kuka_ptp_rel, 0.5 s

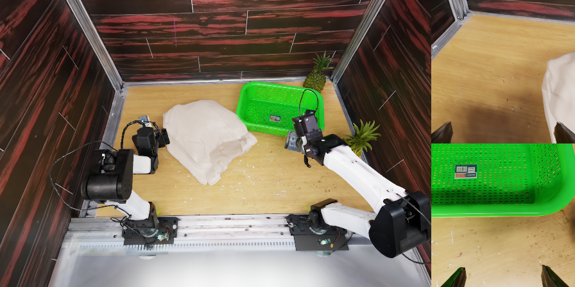R joints 20 62 43 -36 21 28, 282 -264 139, 61 -16 -78, -24 -97 0, 65. L joints -1 89 22 40 -13 -7, 380 333 75, 87 20 -45, 23 -97 1, 90. Camera -179 42 884, 52 2 -85, -1 -100 -3

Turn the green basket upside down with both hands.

R: PTP_REL {A1 8.81, A2 2.04, A3 -12.79, A4 26.58, A5 10.08, A6 30.67}
R: GRIP(60.0)
